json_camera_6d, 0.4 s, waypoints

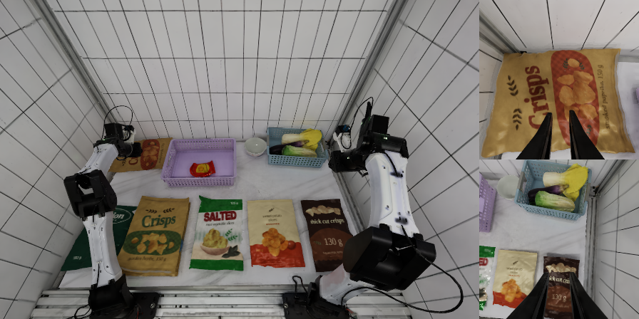R 337 17 697, -4 17 98, 100 -6 5, 32. L -514 -42 998, -4 4 100, 100 -3 4, 20. Camera 801, 0 -65 -76
{"right": {"position": [0.337, 0.017, 0.697], "rotation": [-0.066, -0.983, 0.172, 0.997, -0.059, 0.047], "gripper": 0.032}, "left": {"position": [-0.514, -0.042, 0.998], "rotation": [-0.033, -0.999, 0.036, 0.999, -0.032, 0.041], "gripper": 0.020}}

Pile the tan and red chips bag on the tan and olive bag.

{"right": {"position": [0.337, 0.017, 0.697], "rotation": [-0.066, -0.983, 0.172, 0.997, -0.059, 0.047], "gripper": 0.032}, "left": {"position": [-0.515, -0.035, 1.004], "rotation": [-0.029, -0.998, 0.050, 0.999, -0.028, 0.028], "gripper": 0.021}}
